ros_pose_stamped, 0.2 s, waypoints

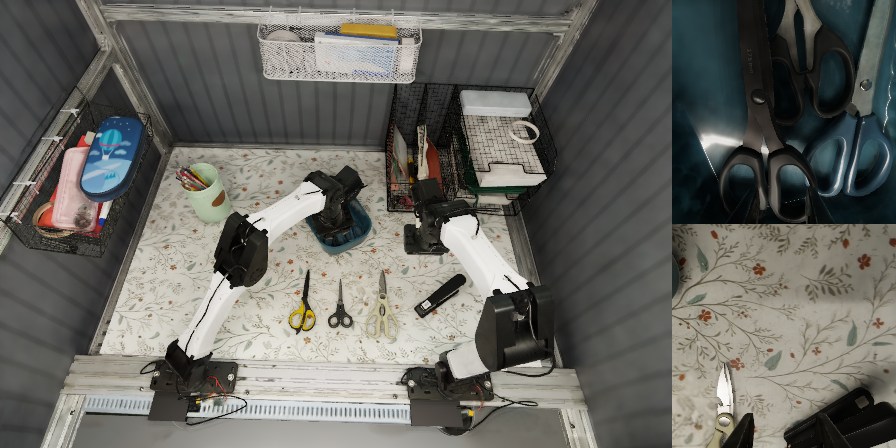R 303 -239 132, 25 0 -97, 0 -100 0, 37. L 394 -25 41, 10 -11 -99, 32 -94 13, 29. Camera -154 -40 963, 53 2 -85, 3 -100 0
right_pose: {position: {x: 0.3030, y: -0.2388, z: 0.1316}, orientation: {x: 0.992, y: 0.002, z: 0.126, w: 0.001}}
right_gripper: {position: 0.0375}
left_pose: {position: {x: 0.3937, y: -0.0254, z: 0.0408}, orientation: {x: 0.984, y: 0.164, z: 0.040, w: 0.061}}
left_gripper: {position: 0.0287}

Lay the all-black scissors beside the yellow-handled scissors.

right_pose: {position: {x: 0.3029, y: -0.2384, z: 0.1310}, orientation: {x: 0.992, y: 0.001, z: 0.127, w: 0.004}}
right_gripper: {position: 0.0383}
left_pose: {position: {x: 0.3926, y: -0.0218, z: 0.0226}, orientation: {x: 0.984, y: 0.170, z: 0.024, w: 0.050}}
left_gripper: {position: 0.0284}
